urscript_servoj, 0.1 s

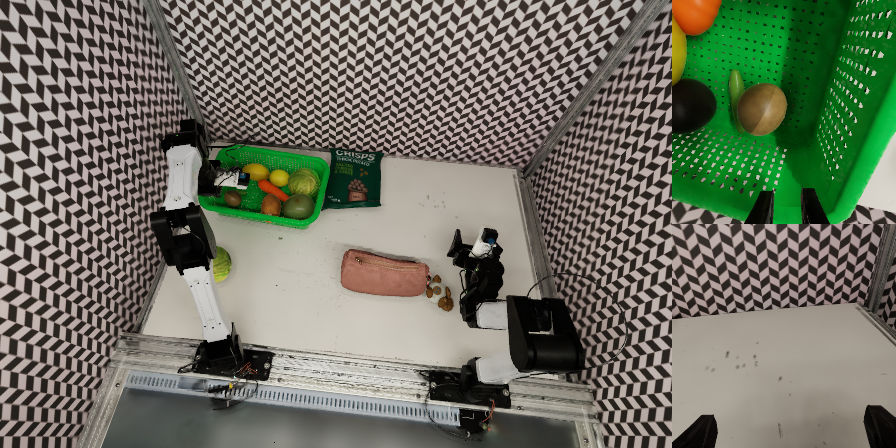R joints 2 89 15 66 7 3, 380 -310 117, 98 -9 -16, -9 -100 -2, 82. L joints 18 124 119 -75 5 102, 444 433 132, 19 -2 -98, -98 -9 -18, 15. Camera -129 42 978, 51 3 -86, 10 -99 2
servoj([0.0388, 1.5528, 0.2597, 1.1473, 0.1155, 0.0459]) # right
rq_move(31) # right
servoj([0.3055, 2.1611, 2.0843, -1.3038, 0.0802, 1.7788]) # left
rq_move(213) # left

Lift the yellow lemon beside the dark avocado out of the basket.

rq_move(32) # right
servoj([0.2544, 2.1529, 2.0534, -1.1511, 0.0993, 1.7778]) # left
rq_move(100) # left
